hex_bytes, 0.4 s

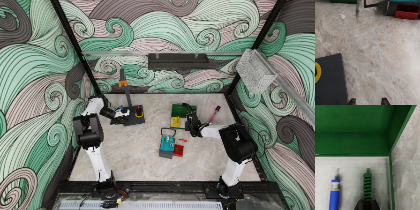R 239 858 532, 8 76 64, 99 0 -13, 10. L -207 752 494, 74 67 -3, -5 1 -100, 29. Camera 879, 0 77 64, 100 0 0

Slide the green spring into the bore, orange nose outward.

86A7E173B7F3810809FFF7FF8008107F6804809ADE
